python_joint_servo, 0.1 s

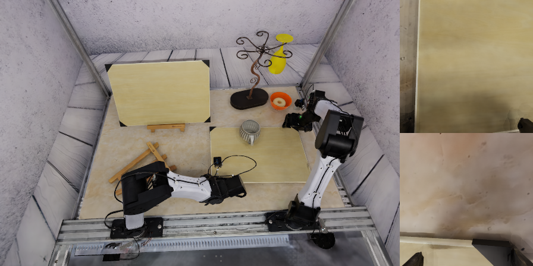R joints -20 125 90 -45 -15 -11, 442 -423 25, 27 17 -95, -11 -97 -21, 80. L joints -76 106 55 -17 -31 -69, 178 -42 23, 59 -19 -79, -8 -98 18, 93. Camera -149 44 891, 56 0 -83, -4 -100 -2
right.servo_j([-0.349, 2.178, 1.576, -0.777, -0.265, -0.191])
right.gripper.move(0.080)
left.servo_j([-1.321, 1.856, 0.955, -0.295, -0.549, -1.207])
left.gripper.move(0.093)

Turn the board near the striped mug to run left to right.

right.servo_j([-0.295, 2.252, 1.663, -0.866, -0.334, -0.261])
left.servo_j([-1.373, 1.914, 1.052, -0.406, -0.579, -1.380])
